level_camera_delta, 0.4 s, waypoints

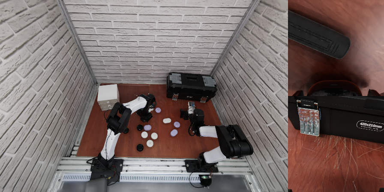R 364 798 505, -3 42 91, 100 -5 6, 88. L 15 855 454, -1 100 -2, 73 -1 -69, 66. Camera 877, 1 78 63, 100 -2 0

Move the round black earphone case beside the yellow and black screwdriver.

R500500500 L459436466501509500499
